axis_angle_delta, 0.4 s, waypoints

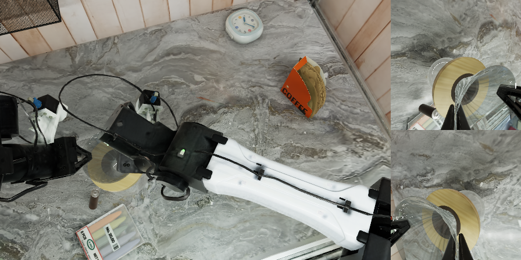R 355 66 168, 40 36 -84, -19 -87 -46, 5. L 376 160 171, 16 -51 -85, -22 -86 47, 5. Camera 150 2 756, 34 -11 -93, -30 -95 0

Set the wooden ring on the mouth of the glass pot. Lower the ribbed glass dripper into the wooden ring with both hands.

right position: -0.1 0.0 0.1; rotation: -0.35 -0.61 0.71 0.2; gripper: 3.2
left position: -0.4 0.0 -0.2; rotation: 0.00 0.60 -0.80 0.9; gripper: 3.2
